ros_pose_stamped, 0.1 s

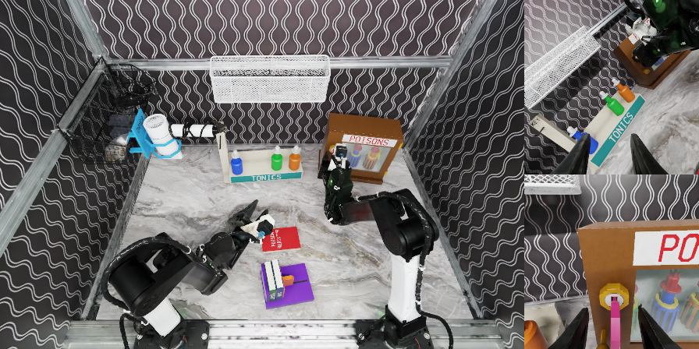R 538 -197 165, 99 -15 0, -15 -99 -2, 48. L 311 64 179, 85 -52 6, -35 -66 -67, 41. Camera -122 51 888, 62 1 -78, 0 -100 -1
right_pose: {position: {x: 0.5377, y: -0.1974, z: 0.1653}, orientation: {x: 0.706, y: -0.062, z: 0.704, w: 0.044}}
right_gripper: {position: 0.0477}
left_pose: {position: {x: 0.3110, y: 0.0641, z: 0.1786}, orientation: {x: -0.550, y: 0.406, z: -0.726, w: 0.068}}
left_gripper: {position: 0.0409}

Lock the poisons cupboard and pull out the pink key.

right_pose: {position: {x: 0.5377, y: -0.1974, z: 0.1651}, orientation: {x: 0.703, y: -0.062, z: 0.707, w: 0.045}}
right_gripper: {position: 0.0034}
left_pose: {position: {x: 0.3108, y: 0.0641, z: 0.1788}, orientation: {x: -0.550, y: 0.407, z: -0.726, w: 0.068}}
left_gripper: {position: 0.0403}
